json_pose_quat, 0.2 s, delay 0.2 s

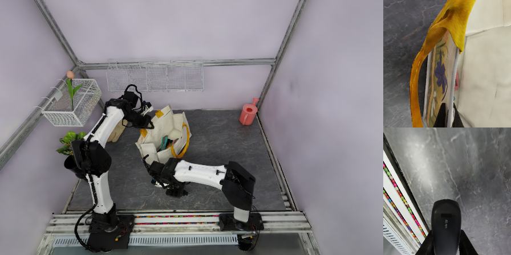R 122 -8 88, 0 0 -100, 97 -24 0, 29. L 439 144 190, 17 -50 -85, -37 -83 41, 5. Camera -124 -86 878, 63 1 -78, -1 -100 -2
{"right": {"position": [0.122, -0.008, 0.088], "rotation": [0.001, 0.787, 0.616, -0.003], "gripper": 0.029}, "left": {"position": [0.439, 0.144, 0.190], "rotation": [0.240, 0.948, -0.163, 0.131], "gripper": 0.005}}

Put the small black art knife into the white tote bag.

{"right": {"position": [0.120, -0.014, 0.096], "rotation": [0.005, 0.787, 0.617, -0.006], "gripper": 0.000}, "left": {"gripper": 0.000}}
